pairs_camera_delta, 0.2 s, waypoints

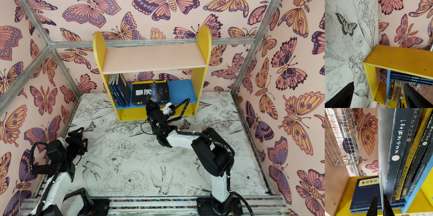R -65 -31 872, -25 -72 64, 2 66 75, 8. L -402 138 840, 8 -53 84, 1 -85 -53, 76. Camera 882, -1 -64 -77

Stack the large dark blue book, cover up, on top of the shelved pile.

R: position x=-3 y=-6 z=+26 rotation rx=-2.0 ry=+0.9 rz=-1.2 grip=-1 | L: rotation rx=+0.1 ry=+0.0 rz=+0.1 grip=-1
